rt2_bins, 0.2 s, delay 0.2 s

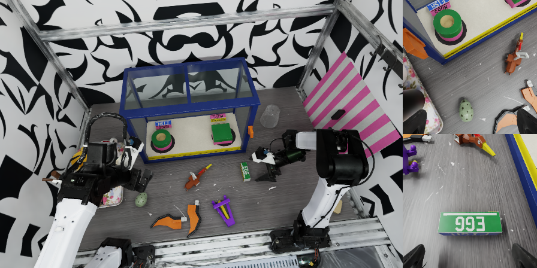R 276 -209 37, -1 80 -60, 100 2 1, 95. L 237 225 219, 50 -29 -82, -50 -86 0, 95. Camera -93 30 889, 56 -4 -83, -10 -99 -3

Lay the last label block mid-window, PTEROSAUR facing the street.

0 128 128 128 128 128 129 0 128 128 128 128 128 128 0
